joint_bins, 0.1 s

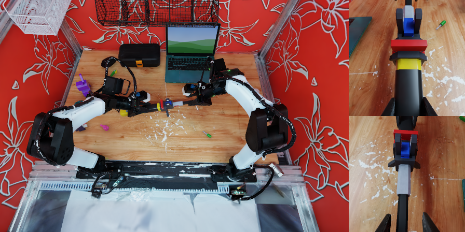R joints 17 94 73 -52 -42 -79, 297 -101 153, 1 70 -71, 98 14 15, 37. L joints -15 83 45 -17 49 56, 275 94 118, 16 -82 -54, -99 -11 -11, 33. Camera -154 -33 869, 46 0 -89, 2 -100 1

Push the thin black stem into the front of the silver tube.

128 128 128 128 128 128 97 128 128 128 128 128 128 55
